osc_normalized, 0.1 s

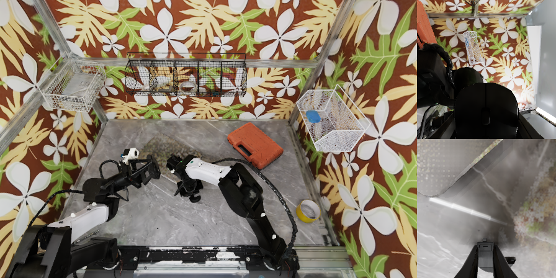R 259 16 13, -1 -1 -100, 37 -93 1, 17. L 250 138 276, 38 -90 23, -11 20 97, 57. Camera -118 -57 882, 63 -1 -78, 0 -100 1

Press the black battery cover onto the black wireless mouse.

[0.030, 0.013, 0.021, 0.020, -0.024, 0.061, 0.74, 0.000, 0.000, 0.000, 0.000, 0.000, 0.000, 0.36]
